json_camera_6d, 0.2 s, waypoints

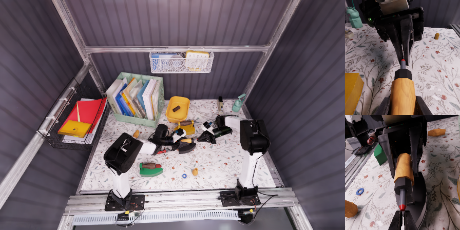R 167 155 880, -92 38 11, -16 -60 78, 1. L 84 164 873, 95 7 32, 15 76 -63, 28. Camera 883, 0 -63 -78
{"right": {"position": [0.167, 0.155, 0.880], "rotation": [-0.362, -0.701, -0.615, -0.157, -0.604, 0.781], "gripper": 0.001}, "left": {"position": [0.084, 0.164, 0.873], "rotation": [0.287, -0.644, -0.709, 0.154, 0.762, -0.630], "gripper": 0.028}}

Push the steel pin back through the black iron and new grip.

{"right": {"position": [0.172, 0.154, 0.883], "rotation": [-0.345, -0.735, -0.584, -0.139, -0.575, 0.806], "gripper": 0.002}, "left": {"position": [0.083, 0.166, 0.875], "rotation": [0.294, -0.653, -0.698, 0.165, 0.754, -0.636], "gripper": 0.017}}
